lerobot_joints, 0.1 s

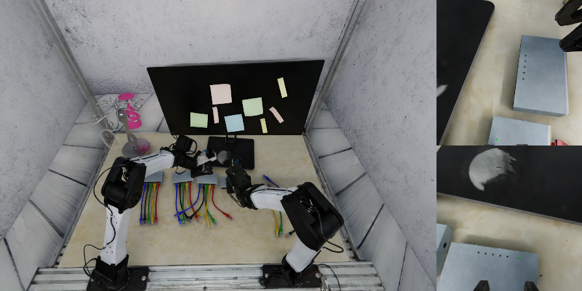R joints 34 95 43 8 21 18, 372 -128 76, 76 7 -64, 11 -99 1, 24. L joints -25 126 90 -22 42 45, 421 -12 72, 8 -77 -64, -99 -12 2, 14. Camera -146 -47 877, 67 -1 -74, -1 -100 -1
{"right_j1.pos": 34.4, "right_j2.pos": 94.9, "right_j3.pos": 42.7, "right_j4.pos": 7.9, "right_j5.pos": 21.1, "right_j6.pos": 18.4, "right_grip.pos": 27, "left_j1.pos": -25.3, "left_j2.pos": 126.4, "left_j3.pos": 89.9, "left_j4.pos": -21.7, "left_j5.pos": 42.1, "left_j6.pos": 45.0, "left_grip.pos": 16}

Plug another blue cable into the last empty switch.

{"right_j1.pos": 24.6, "right_j2.pos": 89.0, "right_j3.pos": 36.9, "right_j4.pos": 9.5, "right_j5.pos": 3.9, "right_j6.pos": 3.8, "right_grip.pos": 31, "left_j1.pos": -25.2, "left_j2.pos": 126.6, "left_j3.pos": 89.2, "left_j4.pos": -20.2, "left_j5.pos": 42.5, "left_j6.pos": 44.8, "left_grip.pos": 16}
